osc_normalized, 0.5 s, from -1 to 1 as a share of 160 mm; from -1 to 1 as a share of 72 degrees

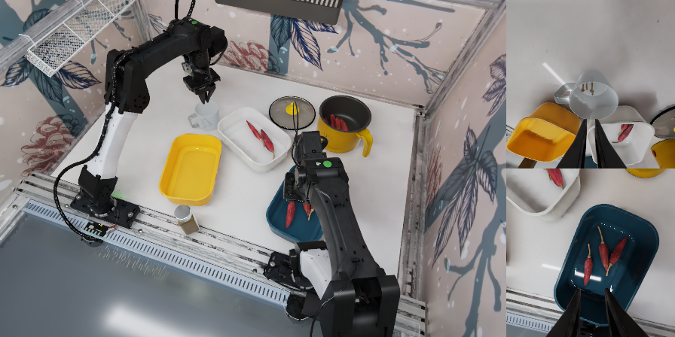R 169 -233 132, 33 12 -94, 24 -97 -4, 34. L 422 158 120, -4 1 -100, 80 -60 -3, 12. Camera -252 -246 842, 53 18 -83, 33 -94 0

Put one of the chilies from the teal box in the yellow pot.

[0.022, -0.005, 0.018, 0.005, -0.009, -0.002, 0.27, -0.004, 0.001, 0.002, 0.000, 0.000, 0.000, 0.76]
